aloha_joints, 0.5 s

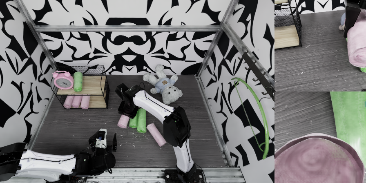R joints 44 117 105 -68 -5 62, 309 5 116, 7 19 -98, -30 -93 -20, 38. L joints -83 66 23 -4 -71 -42, 183 105 133, 96 -12 -25, -14 -99 -6, 86. Camera -127 -44 899, 62 -2 -79, -1 -100 2
[-1.449, 1.150, 0.397, -0.072, -1.237, -0.740, 0.99, 0.765, 2.042, 1.827, -1.190, -0.088, 1.077, 0.43]

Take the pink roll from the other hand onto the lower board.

[-1.451, 1.206, 0.331, 0.254, -1.162, -0.351, 1.00, 0.757, 2.081, 1.893, -1.185, -0.119, 1.115, 0.00]
